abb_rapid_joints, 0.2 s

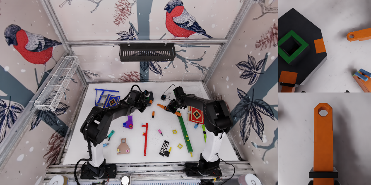R joints 13 113 73 -29 -17 -40, 411 -161 37, 27 37 -89, 82 -57 1, 18. L joints -31 109 68 -2 11 10, 417 19 100, 53 -52 -67, -71 -71 -1, 35. Camera -126 65 876, 65 -1 -76, -2 -100 -1
T_ROB_R: MoveAbsJ [12.8,113.1,72.8,-29.3,-17.3,-40.3], vmax, fine, tool0;
T_ROB_R: g_MoveTo 18.0;
T_ROB_L: MoveAbsJ [-30.5,108.6,67.6,-1.8,11.0,9.8], vmax, fine, tool0;
T_ROB_L: g_MoveTo 35.4;

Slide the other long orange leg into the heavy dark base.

T_ROB_R: MoveAbsJ [14.2,116.4,75.1,-26.2,-20.0,-40.4], vmax, fine, tool0;
T_ROB_R: g_MoveTo 0.0;
T_ROB_L: g_MoveTo 36.2;
